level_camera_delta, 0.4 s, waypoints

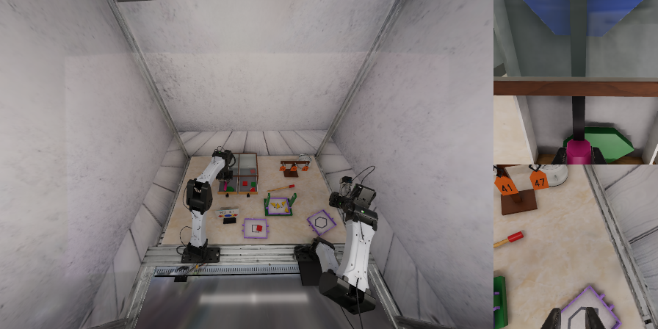R 452 649 339, 19 70 69, 97 -1 -25, 21. L -141 776 508, -2 100 -1, 100 2 0, 15. Camera 902, 0 76 65, 100 0 0

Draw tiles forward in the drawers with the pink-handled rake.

R500503502499498501499 L501502495496500499485
